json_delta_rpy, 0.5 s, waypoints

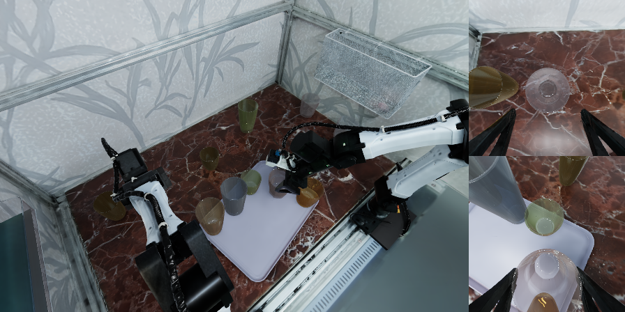R 265 -80 105, 44 37 -82, 65 -76 1, 84. L 498 292 122, 57 0 -82, -1 -100 -1, 94. Camera 46 284 759, 47 -37 -80, -61 -79 0

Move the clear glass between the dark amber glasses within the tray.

{"right": {"position": {"x": -0.8, "y": -1.5, "z": -12.1}, "rotation": {"roll": 0.6, "pitch": 0.2, "yaw": 0.0}, "grip": 0.84}, "left": {"position": {"x": 39.9, "y": 0.7, "z": -45.8}, "rotation": {"roll": -0.3, "pitch": -0.1, "yaw": 0.5}, "grip": 1.00}}
